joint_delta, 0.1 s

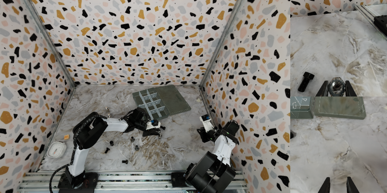R joints -45 66 38 -38 -40 -56, 246 -397 123, 68 24 -69, 33 -94 0, 25. L joints -46 122 68 14 48 32, 254 -143 77, -18 -89 -42, -98 20 -2, 24. Camera -131 -47 883, 65 -2 -76, -1 -100 1

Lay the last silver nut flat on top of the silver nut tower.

R500500500500500500501 L494532491583516464476
